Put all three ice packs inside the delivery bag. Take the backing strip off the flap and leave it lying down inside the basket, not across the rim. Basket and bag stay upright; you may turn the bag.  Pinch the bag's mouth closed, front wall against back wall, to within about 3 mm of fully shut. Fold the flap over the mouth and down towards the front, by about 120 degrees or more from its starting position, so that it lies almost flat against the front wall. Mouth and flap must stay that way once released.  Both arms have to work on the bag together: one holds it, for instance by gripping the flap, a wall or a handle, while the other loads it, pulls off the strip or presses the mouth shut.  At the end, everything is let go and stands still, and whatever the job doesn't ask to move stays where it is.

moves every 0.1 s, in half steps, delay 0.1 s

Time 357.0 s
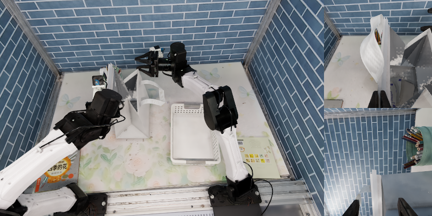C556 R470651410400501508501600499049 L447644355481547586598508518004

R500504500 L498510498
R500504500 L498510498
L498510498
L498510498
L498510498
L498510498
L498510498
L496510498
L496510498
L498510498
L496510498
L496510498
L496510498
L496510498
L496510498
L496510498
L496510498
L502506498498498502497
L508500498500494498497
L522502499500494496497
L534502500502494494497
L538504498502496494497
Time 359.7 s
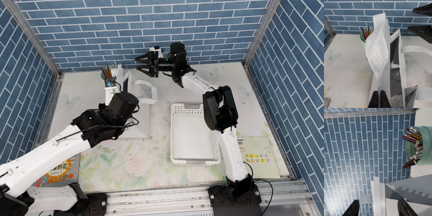C556 R470652410400501508501600499049 L458647355482547587598504519004

L530504495500500492497
L530506495498502492497
L532508496496506494497
L530508495496508494497
L528508495496508494497
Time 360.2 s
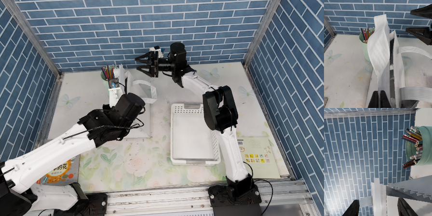C556 R470652410400501508501600499049 L460647355479545587598503521004

L526508495496508494497
L526510495496508494497
L526510495496508494516
L526510495496508494516
L526508495496508494512
L520498495498506494500
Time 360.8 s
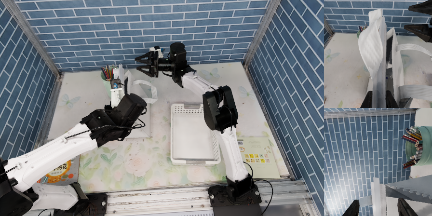C556 R470652410400501508501600499049 L462649355481547586598504520018

L510484496502504494500
L504482498504500494500
L498482498502500498500
L494484496
L496474500
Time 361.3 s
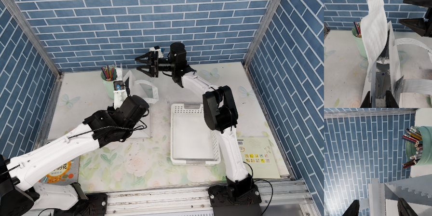C556 R470652410400501508501600499049 L464651355484549586598503517018

L498462502506498496500
L498462502506498496500
L498470502506498496500
L496482502
L496484500
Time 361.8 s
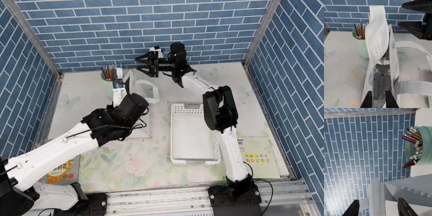C556 R470652410400501508501600499049 L464648355484549586599502517018

L496484502
L496484502
L496484502
L496484500
L496486500
L494490500
L496496500
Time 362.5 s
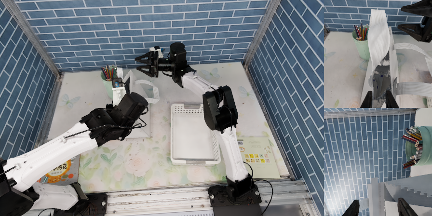C556 R470652410400501508501600499049 L464647355485548586599501517018

hold
hold
L500502500500500502482
L500502500500500500482
L502502500500502500495
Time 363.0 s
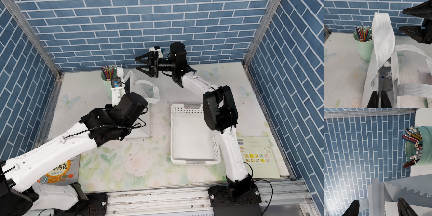C556 R470652410400501508501600499049 L463646355483547587598501518004

L504504500
L504504500
L504504500
L504504500
L504504500
L504504500
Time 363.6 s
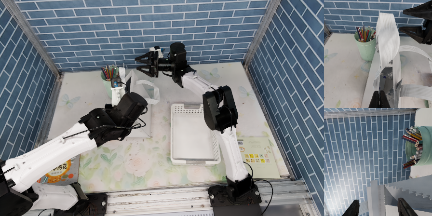C556 R470652410400501508501600499049 L463646355483546587598501518003

L502504500
hold
hold
hold
hold
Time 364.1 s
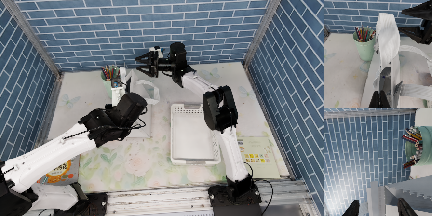C556 R470652410400501508501600499049 L463646355484546587598500517003

hold
L506504500498498500499
L510506498500496500499
L514508501
L520510501498498502499
L522510503
L518510503
